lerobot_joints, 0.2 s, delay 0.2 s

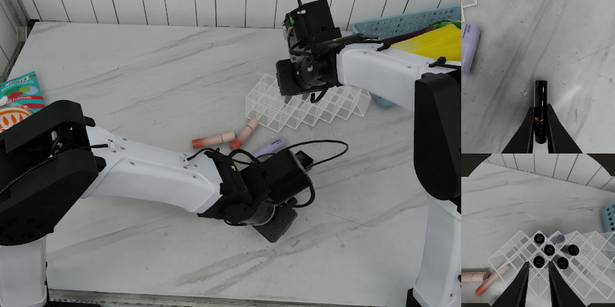R joints 24 113 84 -23 4 6, 476 -110 99, 59 17 -79, 28 -96 -1, 32. L joints -64 110 65 -18 -11 -20, 210 -80 23, 35 -33 -87, -68 -74 1, 19. Camera -149 -21 728, 57 4 -82, 6 -100 -1
{"right_j1.pos": 23.9, "right_j2.pos": 113.0, "right_j3.pos": 84.3, "right_j4.pos": -23.3, "right_j5.pos": 4.5, "right_j6.pos": 6.2, "right_grip.pos": 33, "left_j1.pos": -64.4, "left_j2.pos": 109.8, "left_j3.pos": 64.9, "left_j4.pos": -17.8, "left_j5.pos": -10.8, "left_j6.pos": -20.2, "left_grip.pos": 19}

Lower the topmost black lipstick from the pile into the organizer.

{"right_j1.pos": 15.8, "right_j2.pos": 97.7, "right_j3.pos": 77.8, "right_j4.pos": -34.7, "right_j5.pos": -23.1, "right_j6.pos": 11.6, "right_grip.pos": 45, "left_j1.pos": -54.9, "left_j2.pos": 100.1, "left_j3.pos": 48.0, "left_j4.pos": 18.9, "left_j5.pos": -2.1, "left_j6.pos": -4.2, "left_grip.pos": 6}
